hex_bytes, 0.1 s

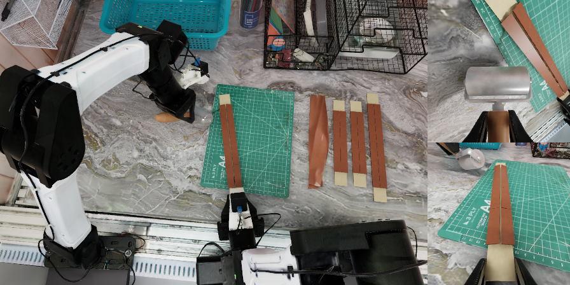R 29 708 126, -7 41 91, 100 -2 9, 29. L -93 655 323, 29 94 -18, 74 -34 -58, 22. Camera 721, -3 93 36, 100 4 0

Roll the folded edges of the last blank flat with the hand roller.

800800800800800800FFF7608DB81681F73C6FAFFF
